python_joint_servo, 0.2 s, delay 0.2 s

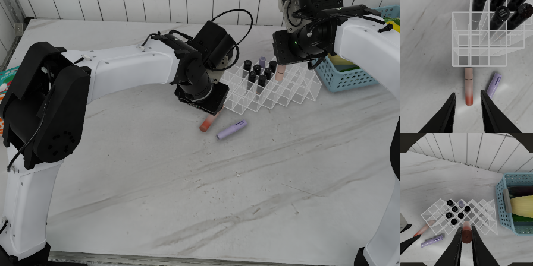R joints 16 104 87 -32 0 0, 472 -171 164, 61 17 -77, 28 -96 0, 19. L joints -39 121 95 -39 -4 -10, 397 -11 66, 36 -21 -91, -48 -88 1, 42. Camera -149 -21 728, 57 4 -82, 6 -100 -1
right.servo_j([0.278, 1.819, 1.510, -0.566, -0.001, -0.004])
right.gripper.move(0.019)
left.servo_j([-0.680, 2.120, 1.657, -0.678, -0.077, -0.183])
left.gripper.move(0.042)

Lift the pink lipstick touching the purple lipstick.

right.servo_j([0.277, 1.837, 1.508, -0.543, 0.003, -0.009])
right.gripper.move(0.012)
left.servo_j([-0.688, 2.213, 1.630, -0.586, -0.092, -0.195])
left.gripper.move(0.043)
